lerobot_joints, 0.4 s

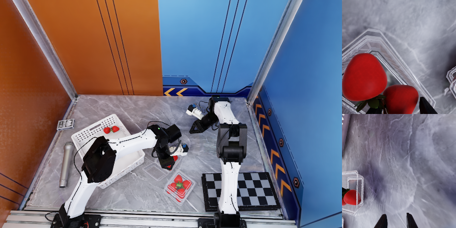R joints 1 134 113 -73 -40 -47, 438 -196 80, -6 63 -77, 72 -51 -47, 23. L joints -50 132 108 -62 13 18, 266 -73 34, -13 -19 -97, -92 -33 19, 44. Camera -141 -108 920, 64 3 -77, 3 -100 -1
{"right_j1.pos": 1.0, "right_j2.pos": 133.6, "right_j3.pos": 112.9, "right_j4.pos": -73.5, "right_j5.pos": -39.7, "right_j6.pos": -47.3, "right_grip.pos": 25, "left_j1.pos": -50.0, "left_j2.pos": 131.6, "left_j3.pos": 107.7, "left_j4.pos": -62.0, "left_j5.pos": 12.8, "left_j6.pos": 18.0, "left_grip.pos": 47}

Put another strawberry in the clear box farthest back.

{"right_j1.pos": 1.0, "right_j2.pos": 133.6, "right_j3.pos": 112.9, "right_j4.pos": -73.5, "right_j5.pos": -39.7, "right_j6.pos": -47.3, "right_grip.pos": 23, "left_j1.pos": -50.0, "left_j2.pos": 131.4, "left_j3.pos": 108.4, "left_j4.pos": -62.8, "left_j5.pos": 12.5, "left_j6.pos": 18.0, "left_grip.pos": 46}
